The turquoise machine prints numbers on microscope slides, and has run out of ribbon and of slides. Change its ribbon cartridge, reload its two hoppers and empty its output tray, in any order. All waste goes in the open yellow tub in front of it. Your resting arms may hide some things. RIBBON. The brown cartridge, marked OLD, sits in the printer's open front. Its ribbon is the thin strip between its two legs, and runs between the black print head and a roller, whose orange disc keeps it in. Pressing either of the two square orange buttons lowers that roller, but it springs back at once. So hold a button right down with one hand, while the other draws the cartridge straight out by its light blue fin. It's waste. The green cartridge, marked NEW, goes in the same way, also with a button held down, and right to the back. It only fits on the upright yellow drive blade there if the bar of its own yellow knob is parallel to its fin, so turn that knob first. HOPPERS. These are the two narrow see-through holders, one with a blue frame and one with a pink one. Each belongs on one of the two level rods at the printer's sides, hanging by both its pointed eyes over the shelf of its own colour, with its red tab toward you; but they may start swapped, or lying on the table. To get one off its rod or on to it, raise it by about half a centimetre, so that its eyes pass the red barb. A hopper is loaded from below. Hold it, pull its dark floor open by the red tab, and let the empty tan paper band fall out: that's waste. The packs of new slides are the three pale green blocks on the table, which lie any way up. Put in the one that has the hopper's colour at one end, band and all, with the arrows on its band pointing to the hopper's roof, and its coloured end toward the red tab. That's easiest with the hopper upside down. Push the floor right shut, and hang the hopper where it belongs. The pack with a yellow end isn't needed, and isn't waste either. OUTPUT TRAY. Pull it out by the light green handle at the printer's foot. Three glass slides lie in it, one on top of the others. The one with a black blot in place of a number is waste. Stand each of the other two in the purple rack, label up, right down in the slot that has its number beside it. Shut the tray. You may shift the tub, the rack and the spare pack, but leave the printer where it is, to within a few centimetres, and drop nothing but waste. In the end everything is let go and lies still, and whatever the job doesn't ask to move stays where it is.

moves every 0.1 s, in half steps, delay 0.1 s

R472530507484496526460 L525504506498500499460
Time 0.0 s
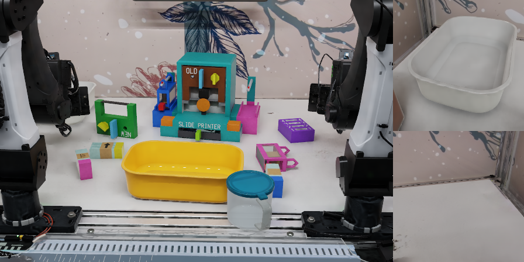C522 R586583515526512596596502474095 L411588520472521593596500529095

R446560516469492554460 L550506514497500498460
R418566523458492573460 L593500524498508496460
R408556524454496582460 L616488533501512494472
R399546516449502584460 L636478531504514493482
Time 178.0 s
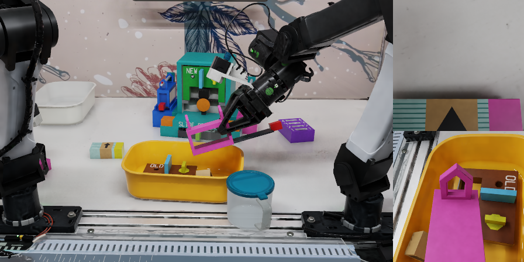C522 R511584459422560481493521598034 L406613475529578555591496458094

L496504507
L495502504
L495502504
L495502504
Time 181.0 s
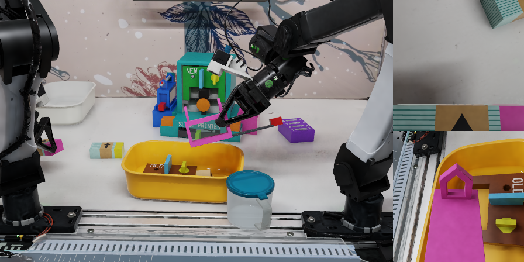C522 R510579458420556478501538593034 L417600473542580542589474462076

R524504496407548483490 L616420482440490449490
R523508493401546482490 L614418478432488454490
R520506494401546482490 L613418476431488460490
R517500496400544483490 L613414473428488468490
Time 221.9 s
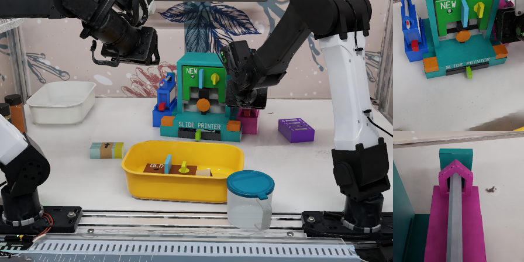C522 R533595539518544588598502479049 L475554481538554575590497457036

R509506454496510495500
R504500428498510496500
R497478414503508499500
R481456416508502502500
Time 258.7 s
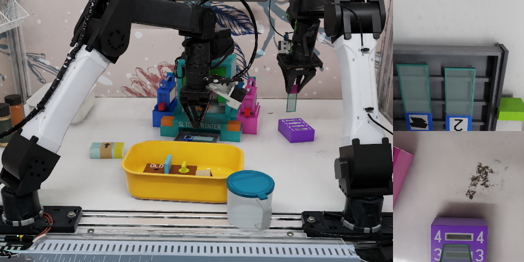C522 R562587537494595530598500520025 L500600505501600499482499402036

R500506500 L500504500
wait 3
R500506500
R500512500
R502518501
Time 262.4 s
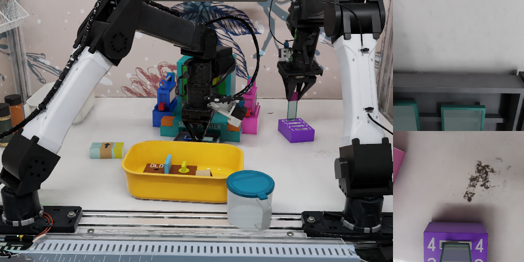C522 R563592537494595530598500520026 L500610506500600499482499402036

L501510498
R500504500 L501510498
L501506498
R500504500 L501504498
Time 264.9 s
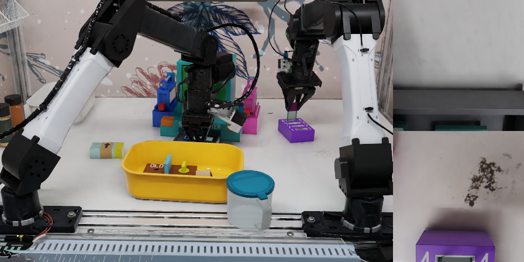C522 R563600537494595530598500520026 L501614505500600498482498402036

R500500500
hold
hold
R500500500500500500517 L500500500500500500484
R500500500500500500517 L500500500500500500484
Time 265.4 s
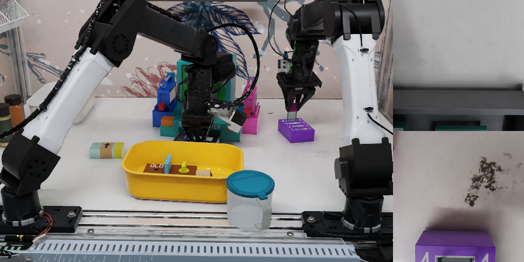C522 R563600537494595529598500520028 L501614505500600497482498402032

R500500500500500500512 L501500503500500500492
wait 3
R500478500 L501500503500500500506
R500460500
R500430500
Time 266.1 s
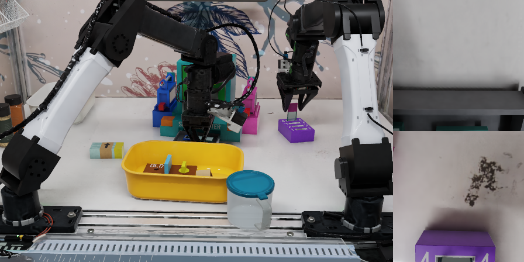C522 R563599537494595529598500520042 L501614505500600497482497402025

R500408500
R500428493 L502488501
R500460484 L502476501
R501486479493500500500 L500444500
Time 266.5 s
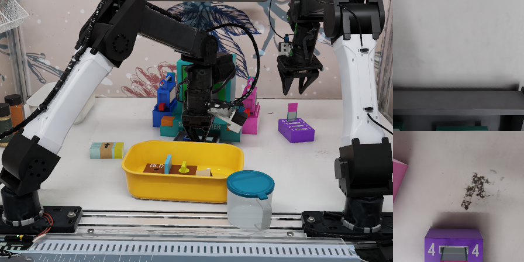C522 R563589539494595532598500520042 L501614505500600497482497402025

R500490484 L498412499
R499486490 L497420498
R500486493 L491444492
R500486496 L487468487
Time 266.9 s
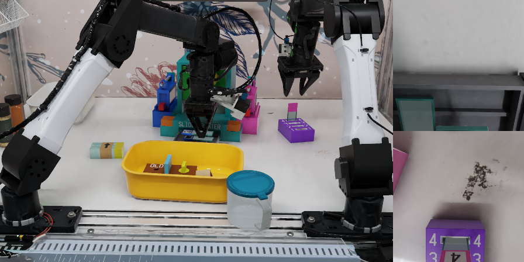C522 R563589537494596529598500520042 L503607507502600499482499402025

R500484500 L488476488
R501484503 L494476491
R501484503 L496476495
R499490502 L498476496
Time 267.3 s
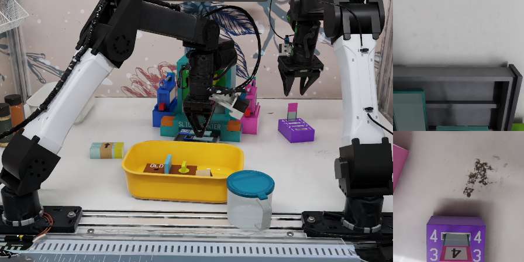C522 R563589537494596528598500520042 L501606506500600497482497402025

R500492500 L498476499
R500492500 L502476501
R500492500 L502478504505500496500
R500494500 L503482502
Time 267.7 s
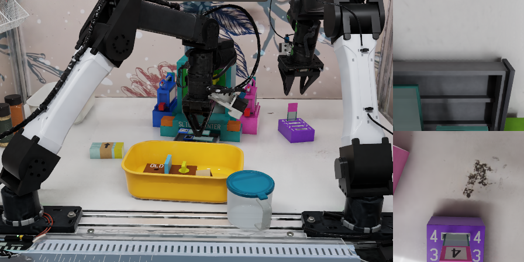C522 R563588537494596529598500520042 L501605505500600496482496402025

L502490504
hold
L501504503
L502506501
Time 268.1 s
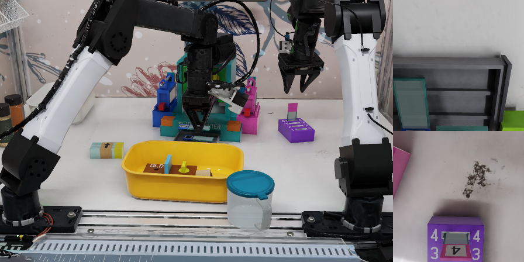C522 R563587537494595530598500520042 L501603505501600498482498402025

L502506501
L502504501
L499504502
L499504502
L499504502
L500504500
L498504499
L498504499
L498504499
L498504499
R476494493503488502500 L487494483488472497500
R455486486506476506500 L479486466478446494500
R427470474510464506500 L467470447470424491500
R408452467515458507500 L456452438467412489500
R395444461519454507500 L451442435464406490500
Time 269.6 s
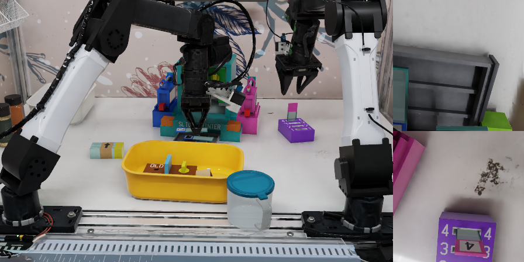C522 R559586534490595530596501528042 L498602501504599491502490400025

R396444460521454508500 L452444433463402491500
R404454465519458507500 L459458440459402494500
R410462471518460509500 L467472447456402494500
R416470477516462508500 L476486462454402498500
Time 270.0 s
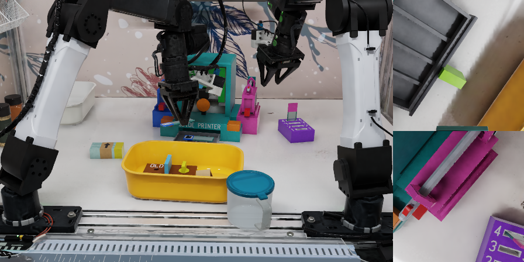C522 R544578527480591535588501548042 L490594493515597480544476414025

R419476476516464508500 L483494471453400500500
R422476478519466507500 L496490488454402498500
R424474479519468507500 L503484499455402496500
R424472482521468508500 L509474512456404492500
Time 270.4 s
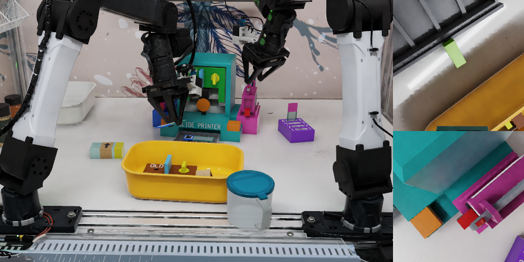C522 R533576523472588537579499562042 L487594491526592471577462449025

R423472484521470508500 L509474520454404491500
R423474481521470508500 L510476525451406491500
R423474481520470510500 L513478529448408489500
R422472478522468511500 L516482535445412487500
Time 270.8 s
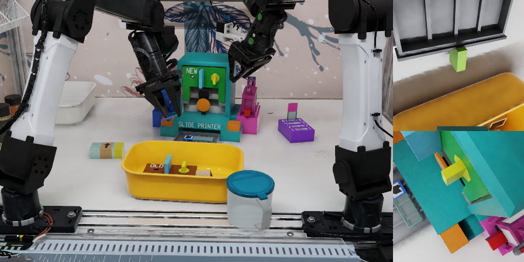C522 R523573519464584540569496572042 L486591495542585469589455495025

R422470478523468512500 L516488543441414485500
R419468476525468513500 L516494554436416482500
R415464474527468514500 L515500561432418477500
R415462471528468515500 L511500566431422474500
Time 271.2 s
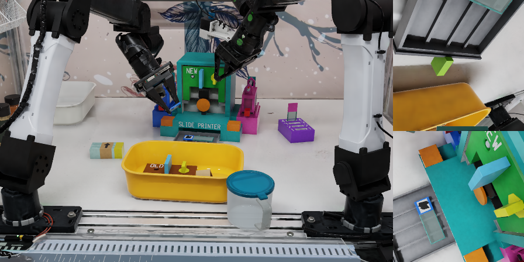C522 R513571515455579541558491581042 L487588502560575471578454542025

R416462469528468515500 L508500568431426472500
R421476473523470512500 L505502561434436474500
R426488476520474510500 L503504556437444476500
R435488484517480510500 L502504539449460480500
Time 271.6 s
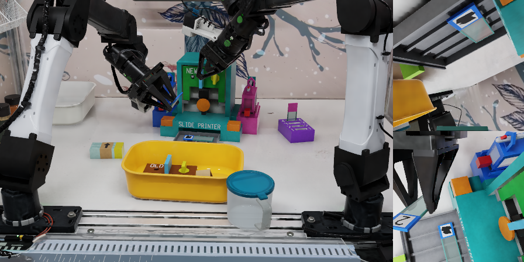C522 R502568509445572542547485587042 L486590512576560476552465578025

R442484488517484510500 L501502524460470485500
R455492501513490510500 L503500514471482489500
R464508509509492505500 L505500508479488492500
R475512510505496503500 L505502503484492492500
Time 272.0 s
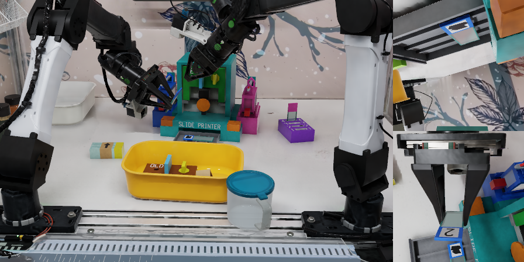C522 R495568508440568542542482589042 L485590516582553478540475588025

R479512508 L503504502487494494500
R481516505 L503506502487496494500
R482518503 L502506501489496495500
R483520501 L502506501489496495500
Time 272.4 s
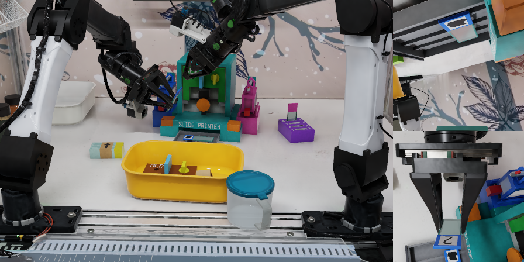C522 R495567509439566543542481589042 L486590516583552478538477590025

R485518502 L500502500492498498500
R487516502
R493508500
R496500500
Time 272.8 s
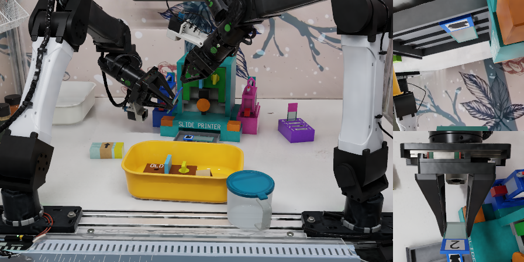C522 R493570509439567542541481589042 L486590516584550478536480591025

hold
hold
hold
hold
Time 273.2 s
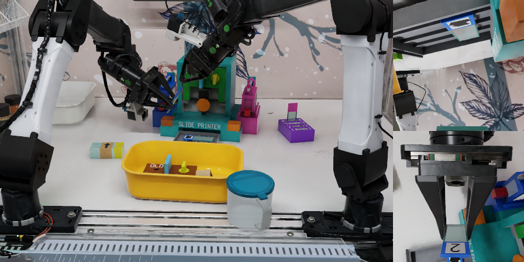C522 R492570509439567542540481589042 L486590516584549477536480591025

hold
R489526510499498502500
R479554520501496503500
R481552519
R487532513
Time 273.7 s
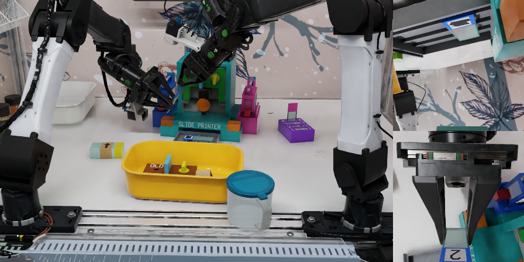C522 R491575510439567541540481590042 L486590516584549477536481591025

R483506516504500505500
R478500521508500510500
R478514521506500506500
R482524517501500503500
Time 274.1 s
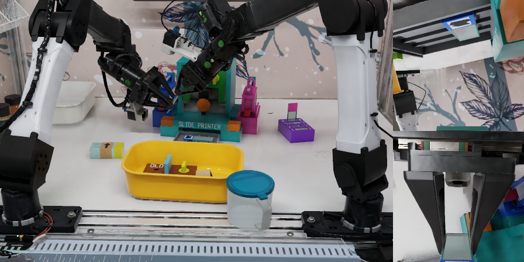C522 R489579512438566542539480590042 L486590516584549477536481591025

R489520510
R494512506
R496502502
hold
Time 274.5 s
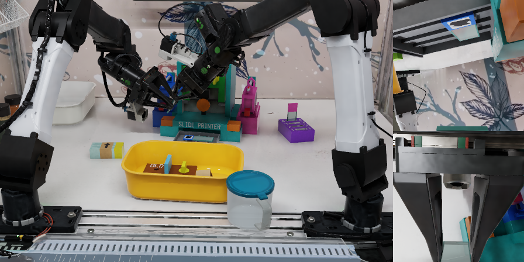C522 R488582514438566542539480590042 L486590516584549477536481591025

hold
hold
R498502499497500501477
R498502499497500501477
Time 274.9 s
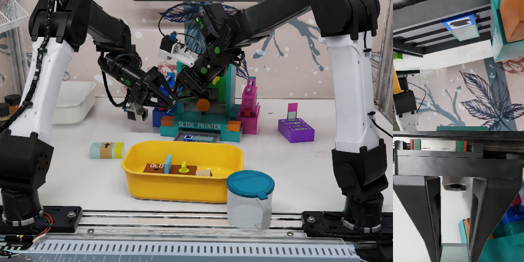C522 R487582514437566542539480590037 L486590516584549477536481591025

R498502499497500501488
R500502500498500499494
R500502500498500499494
R500500500500500500494
R500500500500500500504
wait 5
L500500500500500500514
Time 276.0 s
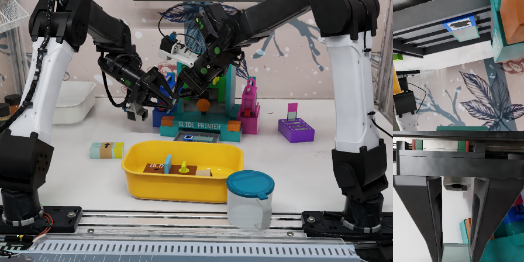C522 R487582514437566541539481590026 L486590516584549477536481591025

L500500500500500500510
L500500500500500500506
hold
hold
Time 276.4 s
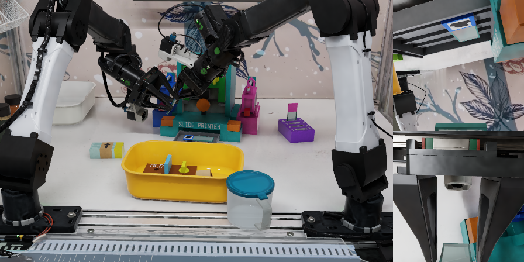C522 R487582514437566541539481590026 L486590516584549477536481591036

hold
L475490499505504503500
L451482496509510508500
R524496503494508494500 L453490488523522512500
R548496506488516488500 L465506476533532515500
R573496507483524482500 L485524456540548522500
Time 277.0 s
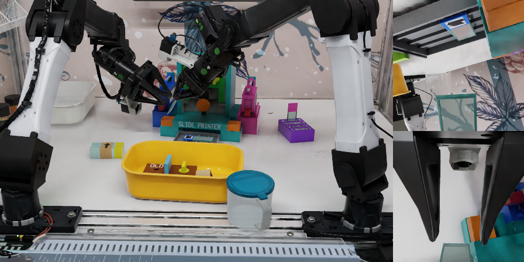C522 R488583513438568540539482590026 L480588517581554478541474587036

R588490514484528481500 L497524444548560525500
R607484516482534480500 L506534429548572529500
R617478515479538480500 L510540419547578534500
R625474514478542482500 L512532416546586533500
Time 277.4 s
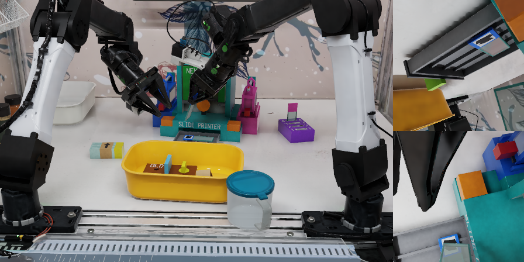C522 R499586514450578538548488587025 L481594510567568469566464566036

R630474514475546483500 L515524415546590533500
R632474510474548484500 L514520420542596528500
R631472508473548486500 L510520422536598525500
R626472505477548488500 L508516441536600517500
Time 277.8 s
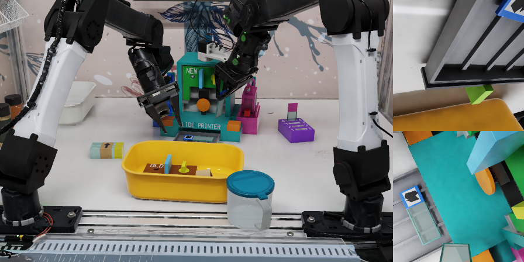C522 R517584518464586537565494576025 L486600497539583459592467521036

R620474503477546491500 L508514460537600509500
R610480500480544490500 L512510488539600498500
R602484502482540491500 L514510504539600494500
R593490501484538492500 L515504518539600491500
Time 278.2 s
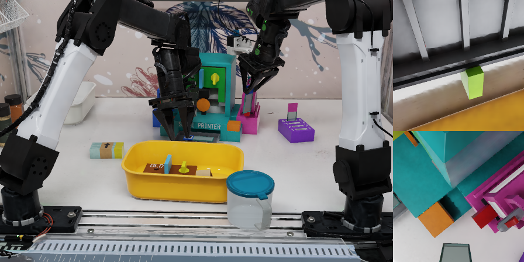C522 R533581520475590535580499560025 L490602490518591462590470469036

R588496502484536492500 L516502524537600490500
R584504505485534491500 L519500535540600489500
R580508507485532491500 L521496543540600489500
R577510508486530492500 L525496555543600491500
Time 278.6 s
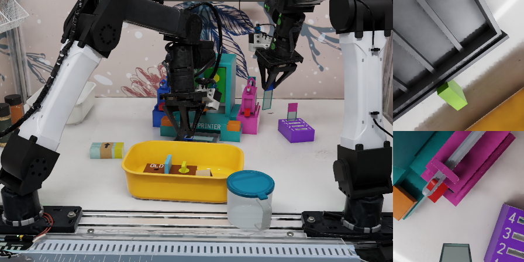C522 R545580522483593533589501545025 L493601494508596473563474427036

R577510508489530491500 L530494563545600492500
R575508508488530493500 L531490568547594496500
R574506510490528494500 L533486572549590497500
R567512509491526495500 L528492566545580504500
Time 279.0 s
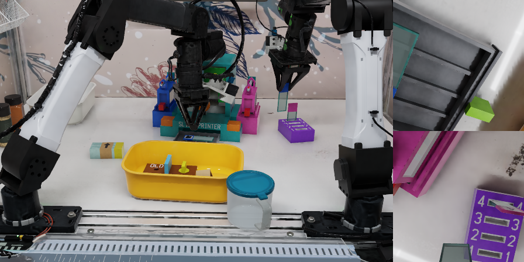C522 R555582524488594531595501533025 L497599502505599490522490403036

R563522504491524495500 L523500559540570508500
R551510512498518496500 L528502554535552505500
R542500523505514496500 L537498555532538498500
R530518512502510497500 L530508539521524496500
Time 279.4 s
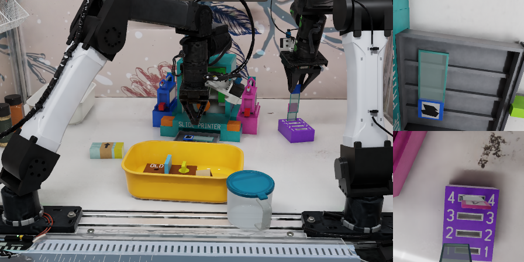C522 R562584526491595530597502523025 L499598509502600506491506401036

R523536497498506496500 L519518523513514498500
R517536492496504495500 L513520510507508500500
R517528487493504496500 L509520505504504500500
R517510499498504496500 L506518501
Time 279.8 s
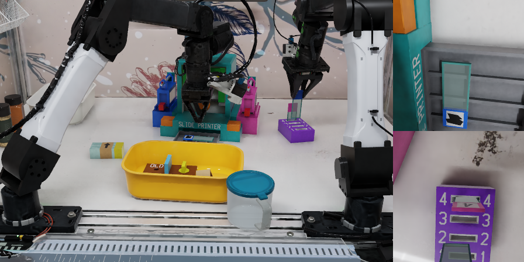C522 R563587526492595529598502521025 L501598513504599511484512402036

R516506500500504496500 L506516501
R517506499499504494500 L506516501
R515506498498504496500 L506514501
R515506495498504496500 L504512500
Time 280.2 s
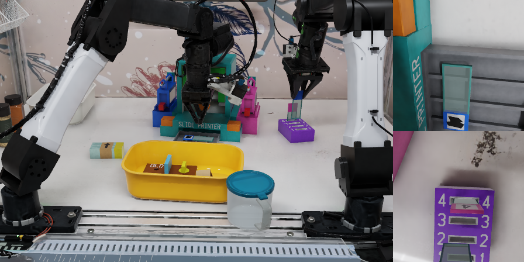C522 R564588526492595530598501521025 L501599513504599511483512402036

R512506496 L506508499
R506506494 L503504499
R502504497
hold
